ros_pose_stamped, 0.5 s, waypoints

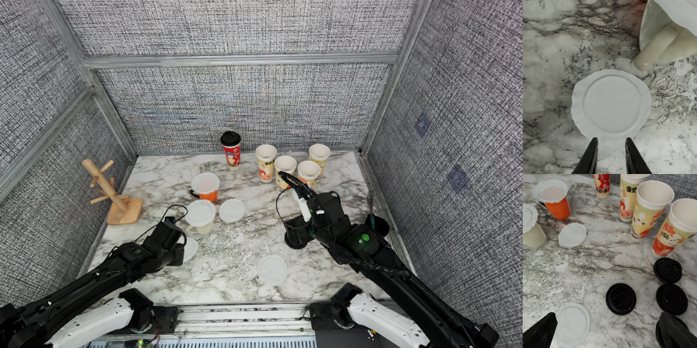R 218 -177 234, 69 32 -65, 42 -91 1, 93. L 196 237 73, 51 3 -86, -2 -100 -4, 25. Camera -170 -67 874, 66 0 -75, -2 -100 -2
right_pose: {position: {x: 0.2175, y: -0.1771, z: 0.2345}, orientation: {x: -0.888, y: -0.197, z: -0.407, w: 0.088}}
right_gripper: {position: 0.0930}
left_pose: {position: {x: 0.1960, y: 0.2369, z: 0.0726}, orientation: {x: -0.965, y: 0.015, z: -0.262, w: 0.017}}
left_gripper: {position: 0.0251}

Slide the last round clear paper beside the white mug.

right_pose: {position: {x: 0.2175, y: -0.1771, z: 0.2343}, orientation: {x: -0.888, y: -0.197, z: -0.407, w: 0.087}}
right_gripper: {position: 0.0932}
left_pose: {position: {x: 0.2041, y: 0.2410, z: 0.0601}, orientation: {x: -0.943, y: -0.083, z: -0.320, w: 0.033}}
left_gripper: {position: 0.0257}
